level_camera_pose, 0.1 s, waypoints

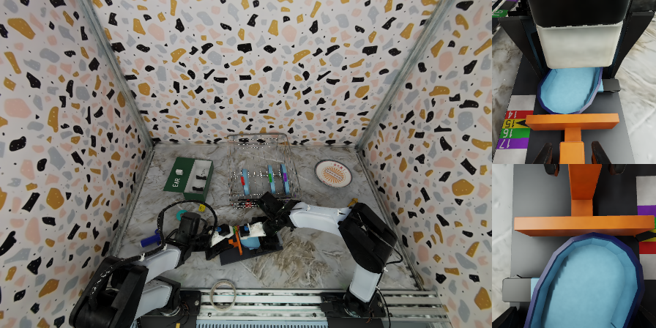R 52 840 316, -48 87 -14, -24 2 97, 86. L -50 813 297, 83 51 21, 24 -1 -97, 30. Camera 870, 1 77 64, 100 -2 0
R513710329452587486476502597086 L488703324583551521524499403030

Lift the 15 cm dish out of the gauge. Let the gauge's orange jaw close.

R515710329452587488476501597086 L488703324583551521525499403030
